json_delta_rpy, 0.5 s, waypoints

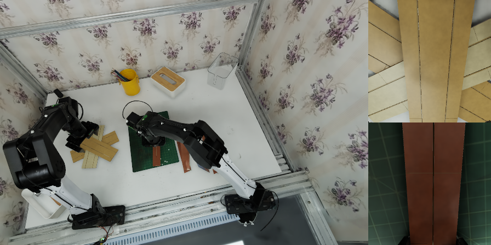R 303 74 17, 13 -1 -99, -1 -100 1, 35. L 313 369 71, -1 0 -100, 86 -51 -1, 87. Camera -96 -36 877, 50 -3 -86, -9 -100 -1

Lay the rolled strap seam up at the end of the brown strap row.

{"right": {"position": {"x": -5.9, "y": -59.2, "z": 73.0}, "rotation": {"roll": -0.3, "pitch": 0.0, "yaw": 2.9}, "grip": 0.33}, "left": {"position": {"x": 0.4, "y": 0.1, "z": 0.0}, "grip": 0.99}}
